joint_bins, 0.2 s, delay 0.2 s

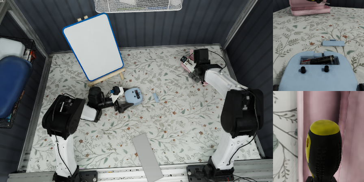R joints 1 117 84 -24 20 -47, 504 -347 72, 51 -32 -80, 51 -63 58, 16. L joints -16 128 48 59 57 18, 387 51 37, 28 -94 -18, -96 -28 1, 87. Camera 19 10 836, 45 0 -89, -5 -100 -2

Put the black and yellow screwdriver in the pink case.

127 128 129 127 128 128 0 128 128 128 128 128 128 222
